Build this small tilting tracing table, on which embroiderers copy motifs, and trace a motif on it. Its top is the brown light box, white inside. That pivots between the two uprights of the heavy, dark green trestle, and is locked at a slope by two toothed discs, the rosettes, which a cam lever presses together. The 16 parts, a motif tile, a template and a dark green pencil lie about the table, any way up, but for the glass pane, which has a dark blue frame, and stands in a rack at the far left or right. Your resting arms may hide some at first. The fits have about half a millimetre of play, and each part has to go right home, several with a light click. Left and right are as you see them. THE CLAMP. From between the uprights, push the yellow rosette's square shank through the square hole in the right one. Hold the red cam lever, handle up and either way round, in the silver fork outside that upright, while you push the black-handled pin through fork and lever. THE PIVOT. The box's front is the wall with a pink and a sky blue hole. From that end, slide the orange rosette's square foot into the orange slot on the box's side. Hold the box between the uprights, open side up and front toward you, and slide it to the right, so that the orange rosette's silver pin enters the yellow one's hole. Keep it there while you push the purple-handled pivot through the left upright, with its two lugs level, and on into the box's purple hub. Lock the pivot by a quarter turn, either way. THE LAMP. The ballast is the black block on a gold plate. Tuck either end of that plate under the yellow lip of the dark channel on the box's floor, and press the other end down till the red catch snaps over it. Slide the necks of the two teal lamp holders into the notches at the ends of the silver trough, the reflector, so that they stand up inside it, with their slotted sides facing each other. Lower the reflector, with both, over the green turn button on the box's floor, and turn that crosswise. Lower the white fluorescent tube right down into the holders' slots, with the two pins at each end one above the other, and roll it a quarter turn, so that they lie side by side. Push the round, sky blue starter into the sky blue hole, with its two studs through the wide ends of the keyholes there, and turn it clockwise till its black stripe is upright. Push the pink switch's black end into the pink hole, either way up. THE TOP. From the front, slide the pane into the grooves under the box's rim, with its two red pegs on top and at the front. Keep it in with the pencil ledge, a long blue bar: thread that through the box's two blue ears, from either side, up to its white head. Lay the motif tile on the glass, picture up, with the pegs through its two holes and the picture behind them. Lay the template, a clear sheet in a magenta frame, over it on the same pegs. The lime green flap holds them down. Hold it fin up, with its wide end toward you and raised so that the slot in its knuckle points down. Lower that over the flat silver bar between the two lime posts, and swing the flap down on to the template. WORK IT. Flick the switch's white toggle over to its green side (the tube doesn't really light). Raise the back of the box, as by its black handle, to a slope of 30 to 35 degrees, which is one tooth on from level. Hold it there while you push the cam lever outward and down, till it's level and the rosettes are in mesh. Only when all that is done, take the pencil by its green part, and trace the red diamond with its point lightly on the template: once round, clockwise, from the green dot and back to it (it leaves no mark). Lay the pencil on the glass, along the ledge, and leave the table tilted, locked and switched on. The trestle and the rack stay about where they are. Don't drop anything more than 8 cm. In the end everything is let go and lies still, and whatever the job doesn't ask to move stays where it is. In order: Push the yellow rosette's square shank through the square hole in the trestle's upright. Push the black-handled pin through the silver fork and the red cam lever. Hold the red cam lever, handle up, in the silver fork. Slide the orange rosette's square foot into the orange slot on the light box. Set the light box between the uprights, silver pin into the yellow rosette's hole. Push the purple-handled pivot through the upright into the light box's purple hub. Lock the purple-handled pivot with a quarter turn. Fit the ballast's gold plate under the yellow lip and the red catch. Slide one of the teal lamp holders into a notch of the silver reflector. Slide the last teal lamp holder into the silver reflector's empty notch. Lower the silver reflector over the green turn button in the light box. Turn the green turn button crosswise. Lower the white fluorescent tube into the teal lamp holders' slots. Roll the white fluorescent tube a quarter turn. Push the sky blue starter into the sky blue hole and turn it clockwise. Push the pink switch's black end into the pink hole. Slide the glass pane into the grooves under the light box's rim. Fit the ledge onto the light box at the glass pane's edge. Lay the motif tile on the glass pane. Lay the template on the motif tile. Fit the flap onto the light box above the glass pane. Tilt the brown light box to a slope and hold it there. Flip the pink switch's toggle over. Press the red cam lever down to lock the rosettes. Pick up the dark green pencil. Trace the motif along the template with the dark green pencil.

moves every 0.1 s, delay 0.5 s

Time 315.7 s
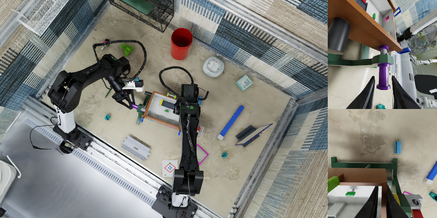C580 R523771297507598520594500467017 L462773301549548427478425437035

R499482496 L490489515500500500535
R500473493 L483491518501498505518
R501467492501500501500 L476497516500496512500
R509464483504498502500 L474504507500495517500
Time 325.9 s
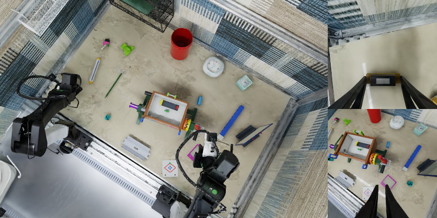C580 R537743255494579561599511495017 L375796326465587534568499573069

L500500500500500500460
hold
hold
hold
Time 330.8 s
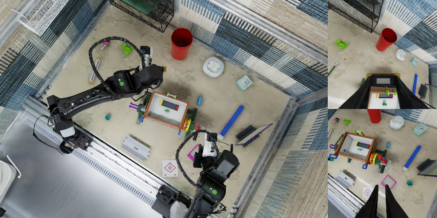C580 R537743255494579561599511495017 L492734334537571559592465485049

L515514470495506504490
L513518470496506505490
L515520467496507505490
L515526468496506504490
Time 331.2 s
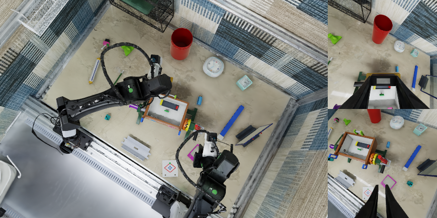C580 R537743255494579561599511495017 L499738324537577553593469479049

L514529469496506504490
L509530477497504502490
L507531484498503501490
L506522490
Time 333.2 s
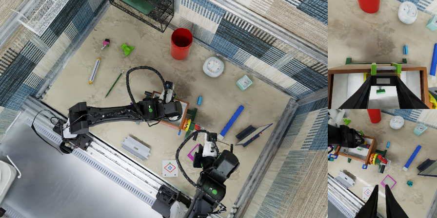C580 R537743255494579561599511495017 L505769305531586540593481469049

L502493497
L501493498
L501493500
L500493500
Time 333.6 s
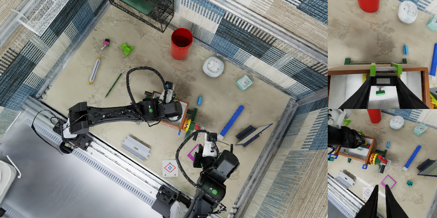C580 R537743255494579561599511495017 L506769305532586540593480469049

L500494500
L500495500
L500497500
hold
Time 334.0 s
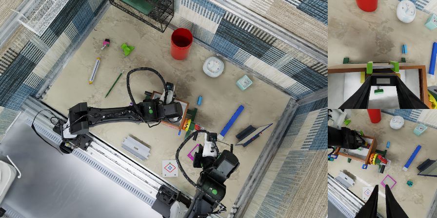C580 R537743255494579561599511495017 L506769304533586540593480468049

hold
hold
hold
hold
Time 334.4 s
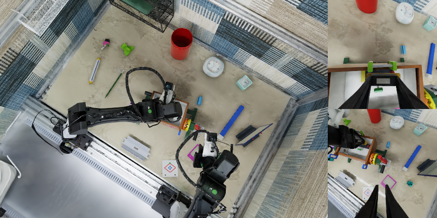C580 R537743255494579561599511495017 L506767304534585540592478468049

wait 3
L501504500
L502508499499501500490
L502508499
L501509500
L500511500
L499513500
L499513500
L499513500
L499513500
L499513500
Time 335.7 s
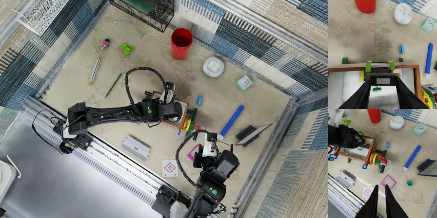C580 R537743255494579561599511495017 L507767304535585540592477468049

L499513500
L499513500
L498514500
L499513500
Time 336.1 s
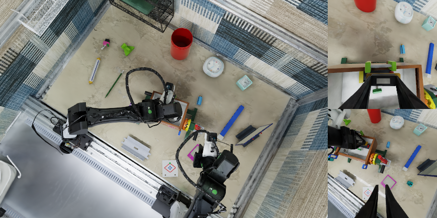C580 R537743255494579561599511495017 L507768304535585540592477468049

L499511500
L499510500
L499510500
L499510500
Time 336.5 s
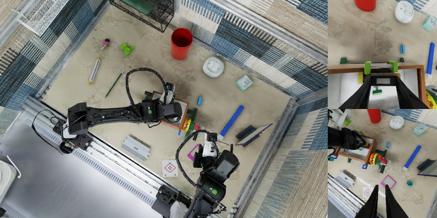C580 R537743255494579561599511495017 L507769304535585540592477468049

L499509500
L499507500
L499506501
L499505501
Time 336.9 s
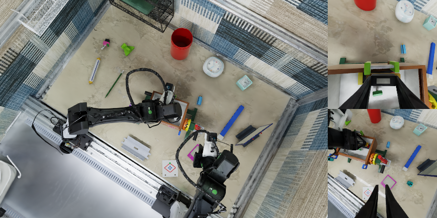C580 R537743255494579561599511495017 L507770304535585539592477468049

L500504501
L500503500
L500503500
L500503500
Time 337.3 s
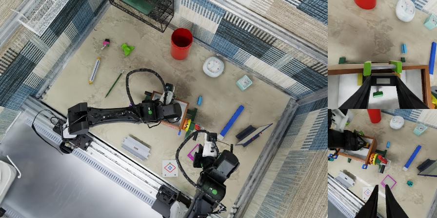C580 R537743255494579561599511495017 L507772304535585539592477468049

L500503500
L500503500
L500502500
L499502500
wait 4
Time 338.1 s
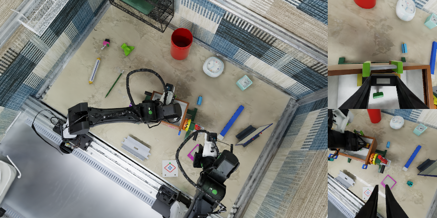C580 R537743255494579561599511495017 L507772304535585539592477468049

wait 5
L497501501499500501490
L495501502498500502490
L492501502
L490501501
L489501501
L490500501
L490501501
L491501501
L491501501
L491501501
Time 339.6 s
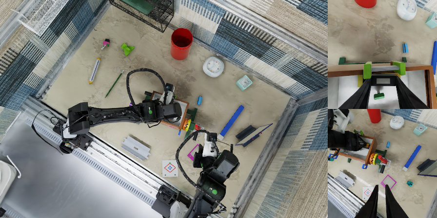C580 R537743255494579561599511495017 L506772304534585539592478468049

L491501501
L492500501
L493500501
L493500501
L494500500
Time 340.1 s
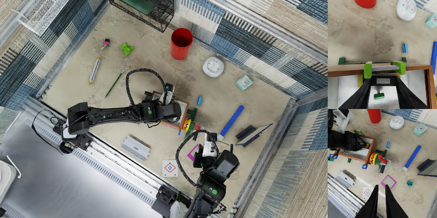C580 R537743255494579561599511495017 L506772304535585539592477468049

L495501500
L496500500
L497500499
L497500499
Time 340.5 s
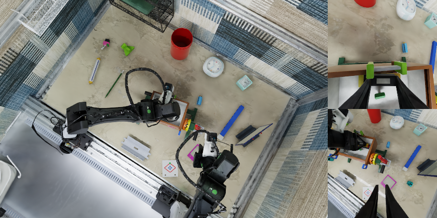C580 R537743255494579561599511495017 L506772304536585537591476467049

L498500499
L498500499
hold
hold
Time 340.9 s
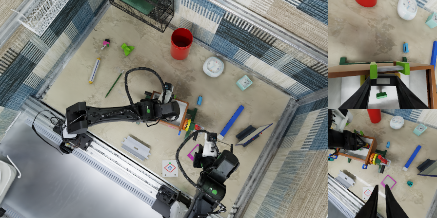C580 R537743255494579561599511495017 L505772304535586537592476468049

hold
hold
hold
hold
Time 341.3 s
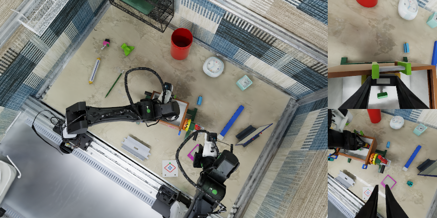C580 R537743255494579561599511495017 L505772304534586538592477468049

L499501499500500502490
L498502499500500504490
L497502500501500505490
L499502500501500505490
L499503501501500506490
L498503502501499507490
L498503503502499508490
L498504503502499508490
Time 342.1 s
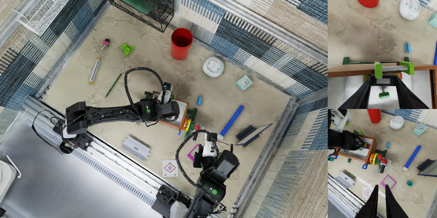C580 R537743255494579561599511495017 L504772305533586538592479468049

L497504503503499508490
L497504503504499507490
L497504503504499508490
L497504503504499508490
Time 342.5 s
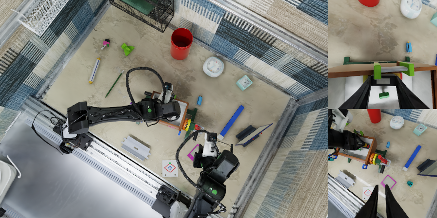C580 R537743255494579561599511495017 L504773305530588538593482468049

L497504503505499509490
L497504503505499508490
L497504503505499508490
L497504503504499508490
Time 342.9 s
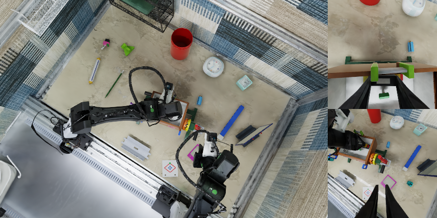C580 R537743255494579561599511495017 L504773305527588538594485468049

L497505503505499509490
L497505503505499509490
L497505503505499508490
L498505503504499508490
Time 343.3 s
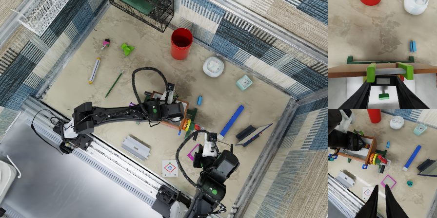C580 R537743255494579561599511495017 L504773305523589539594490468049

L498505503504500507490
L499504503504500506490
L499504503504500505490
L499504503504500505490
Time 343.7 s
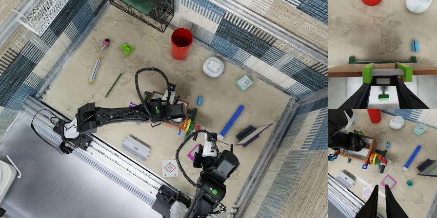C580 R537743255494579561599511495017 L504774305519589540595494468049

L499504503503500504490
L499504503503500504490
L499503503503500503490
L499503503502500503490
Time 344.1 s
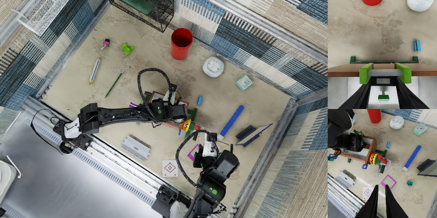C580 R537743255494579561599511495017 L504774305516590541595498468049

L499503503
L499503503
L499503503
L499503502
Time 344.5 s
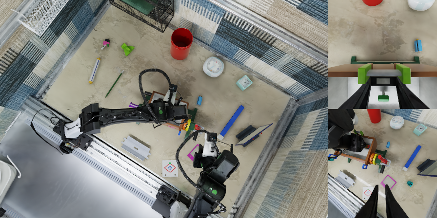C580 R537743255494579561599511495017 L504774305515589542595500468049

L499503502
L499503501
L499503501
L500503500
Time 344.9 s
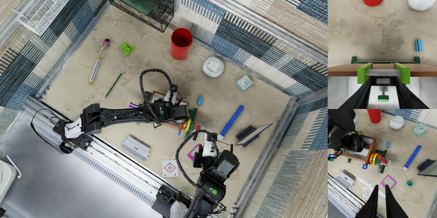C580 R537743255494579561599511495017 L504774305514589543595501468049

L500503500
L500503500
L500503500
L499503500
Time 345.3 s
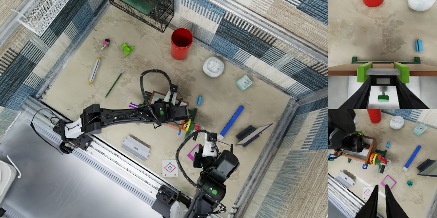C580 R537743255494579561599511495017 L504774305513589544595501468049

L500502500
L500503500
L500502500
L500502499
L500502499
L500502500
L499502500
L500501500500500500514
L500500500500500500508
L500500500500500500507
L501497500499498498500
L501497500498498497500
L501497500498498497500
L501497500498498497500
L501497500498498497500
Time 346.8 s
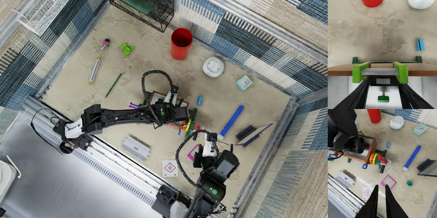C580 R537743255494579561599511495017 L504775304512588545594504466057

L501498500498498497500
L501498500498498497500
L501498500498498497500
L501498500498499498500
L501497500
L501497500
L501497500
L501497500
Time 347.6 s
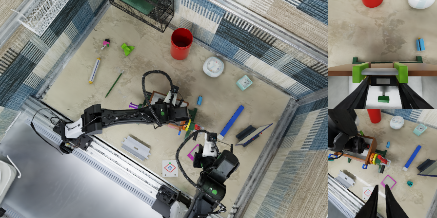C580 R537743255494579561599511495017 L504775304512589545594504467057

L501497500
L501497500
L501497500
L501497500
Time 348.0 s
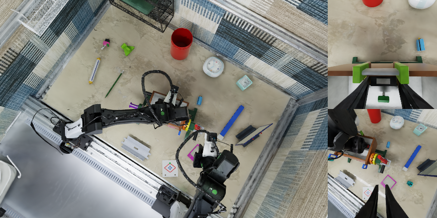C580 R537743255494579561599511495017 L504775304512589544594504467057

R507505500497497497532 L500489496
R513510500494494493532 L498482492
R522517500490490489516 L497474488
R529521498488487485500 L496466485
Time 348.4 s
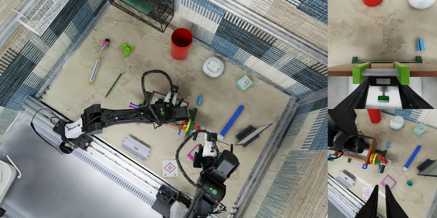C580 R537743255494579561599511495017 L504775304512589544594503467057

R533523496486484483500 L494458486
R533524493485482482500 L495453487502502496500
R530522492486481484500 L485449495501505496500
R527520490487482485500 L475445500501509495500
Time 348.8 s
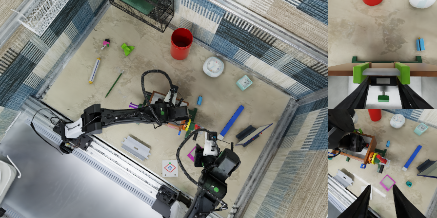C580 R539746256494582557600508499048 L504775304512590542594503467057

R524517490488483487500 L468438503500511494500
R521516490488484489500 L458440508501514495500
R520516490488484491500 L463449515502514491500
R520517489487485492500 L475460516502516486500
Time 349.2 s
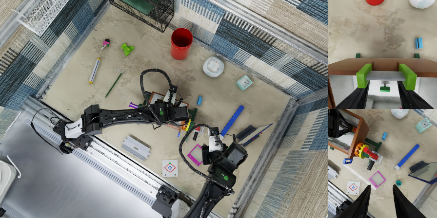C580 R548752256497588547599497512048 L503770302511590541595503468057

R515513489490488494500 L497466510503514484500
R514514488490488494500 L504466511503515481500
R515514488489487494500 L503467513503515481500
R517517487488486495500 L492468518503516481500
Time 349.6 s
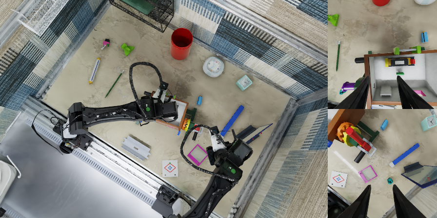C580 R556758255500593537595488530048 L485760304508593537591508460057

R513514489489489496500 L502463516504513481500
R513514487489488497500 L503462514505514480500
R513514486489487497500 L501464514505516481500
R515518485487485497500 L490468517505517482500
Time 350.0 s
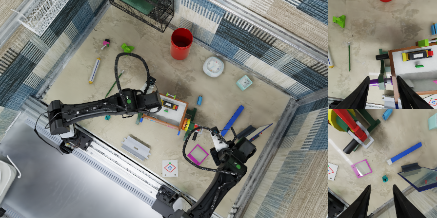C580 R561762253502595530589485542048 L473760308511594532587506450057

R511515486489488498500 L499465516506514482500
R510515485489487499500 L501463514507516481500
R512515484489486499500 L498464512508518481500
R514519483487485499500 L488465514507519481500
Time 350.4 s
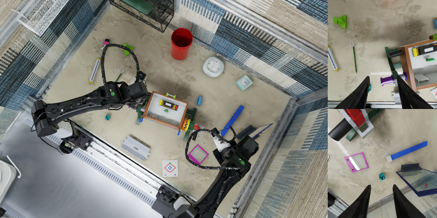C580 R564766252503597524584485552048 L465758312517595527583502444057

R509516485489488500500 L496463514509515482500
R507520485489488500500 L498461511511517481500
R507522485490488500500 L494463507511519481500
R508527485490489501500 L488464507511519481500
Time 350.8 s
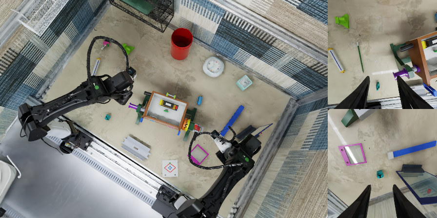C580 R569771250502599517577488562048 L454757315522595521577496437057

R505526485491491501500 L493462508513517482500
R501520485492493502500 L501463505514517483500
R498512487493495501500 L504466504514516485500
R498508489494497502500 L503467505514514485500
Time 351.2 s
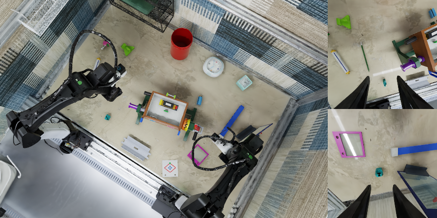C580 R572775248502600510569492572048 L445754318531594517571490430057

R496508489494499502500 L504467506514513486500
R496508489494499502500 L509469506514511487500
R496508489494499502500 L510470506514510488500
R495507489495499503500 L510470506514509488500
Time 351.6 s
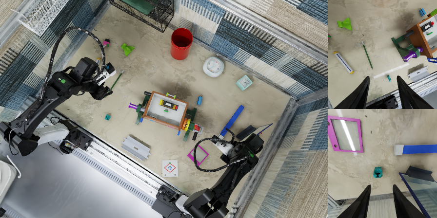C580 R575780246502600506563494577048 L436751318540590513562484423057

R495506491496500503500 L508469507515507487500
R496503493497500502500 L507469508515507487500
R497501496 L507469508516507487500
R498500498 L509470509515507489500
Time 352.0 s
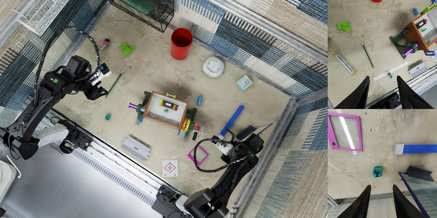C580 R575781246503600505562495578048 L433749317545589511556482419057

L512472508515507490500
L513473509514506490500
L513473510514505490500
L513473511514504490500
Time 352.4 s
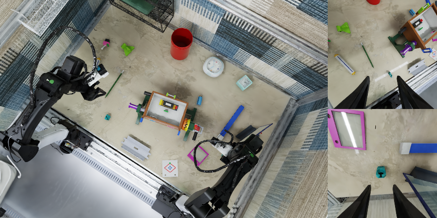C580 R574782244501600501562498578048 L431748317548587511554481418057

L513473511514504491500
L513475511513503491500
L512479512512502493500
L510483511509501495500
